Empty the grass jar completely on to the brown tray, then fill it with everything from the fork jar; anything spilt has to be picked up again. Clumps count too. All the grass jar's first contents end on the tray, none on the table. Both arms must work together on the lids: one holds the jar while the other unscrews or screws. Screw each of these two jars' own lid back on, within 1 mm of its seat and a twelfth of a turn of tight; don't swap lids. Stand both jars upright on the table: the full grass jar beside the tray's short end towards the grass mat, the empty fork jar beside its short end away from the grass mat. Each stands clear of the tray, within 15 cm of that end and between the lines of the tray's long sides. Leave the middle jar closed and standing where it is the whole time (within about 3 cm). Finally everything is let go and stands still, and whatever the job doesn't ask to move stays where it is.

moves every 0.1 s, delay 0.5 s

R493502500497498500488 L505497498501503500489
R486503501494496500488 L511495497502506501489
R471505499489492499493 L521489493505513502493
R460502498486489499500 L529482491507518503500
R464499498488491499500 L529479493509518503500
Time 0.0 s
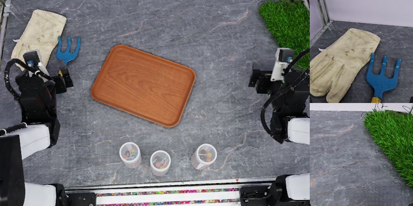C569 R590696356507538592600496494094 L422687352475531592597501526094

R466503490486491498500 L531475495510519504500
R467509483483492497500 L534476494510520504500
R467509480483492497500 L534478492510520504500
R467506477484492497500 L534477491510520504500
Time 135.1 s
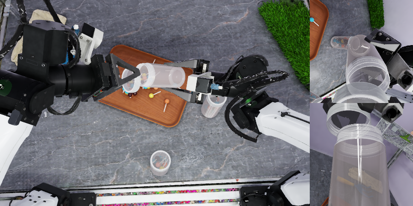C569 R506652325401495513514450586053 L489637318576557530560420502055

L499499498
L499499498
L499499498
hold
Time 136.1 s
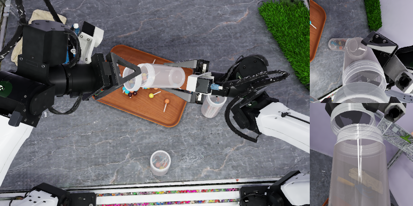C569 R506652324401495513514451586053 L490636318577556531559419501055

L510508506
L511508508
L511507510
L511503512
L511501512500499501490
L512501511499499503490
R500498500 L512500508498500503490
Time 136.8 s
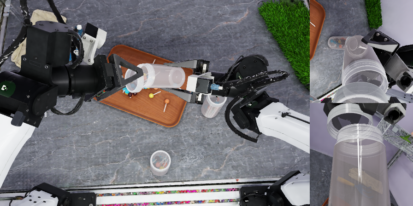C569 R506652324401495513514450586053 L492638318577557529559419501055

R500497500 L511501504497501506490
R500497500 L508502503496501508490
R500498500 L508504502496502508490
R499498499 L508506502496502506490
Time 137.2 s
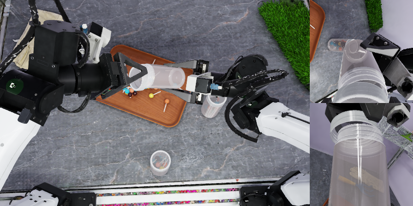C569 R506653324401496513513451586053 L493639320576557531560420501055

R499498499 L507506501497502504490
R499498499 L507506501498502502490
R499498499 L507505501515517507490
R499498499 L507505501532532513490
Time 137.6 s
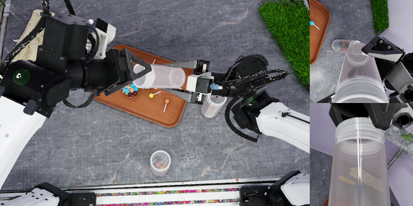C569 R506653325401496513514451586053 L495639321571564530566425504055

R499498499 L507505501546544518490
L505505502554550521490
L505506502558553522490
L504506502560555523490
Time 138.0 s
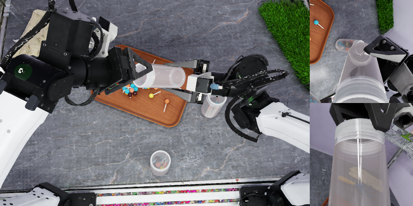C569 R506652325401496513514451586053 L495639321570565529568427501055

L504507503552548520490
L503507503544540518490
L503508503537534515490
L502508504533530514490
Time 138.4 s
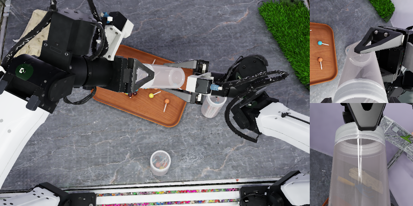C569 R506652324401495513514450586053 L496638320571564530567453442055

L502508504531529514490
L502508504531528514490
L501508504530527514490
L501508505531527514490
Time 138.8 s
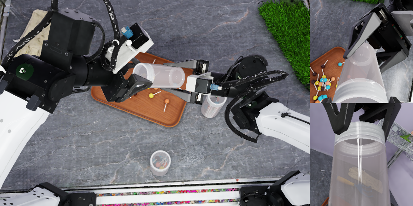C569 R506652325401495514514450586053 L497638319572563530538499408055

L501508505531527514490
L501508506531527514490
R500502498497498500490 L500500500500500500490
R499505495493496500490 L500500500500500500490
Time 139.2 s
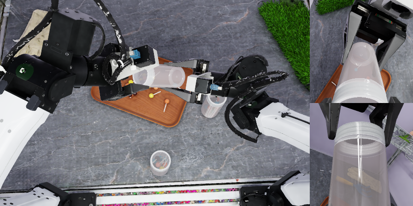C569 R506652325401495514515450585053 L497638319573562529512530405055

R499506494491496499490
R500505497495497499490
R500504498496498499490 L500501502504502501490
R500503499497499500490 L500500502505503501490
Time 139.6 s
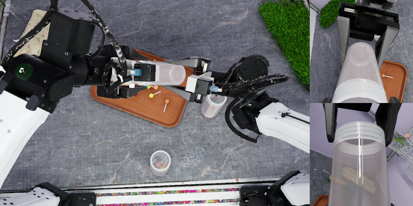C569 R506650326402493517518444581053 L497637319574561530498546411055

R500503499 L500500502505503501490
R500503499 L500500502505503501490
R500503499498499500529 L501500502505503501490
R500503499498499500529 L501500502505503501490
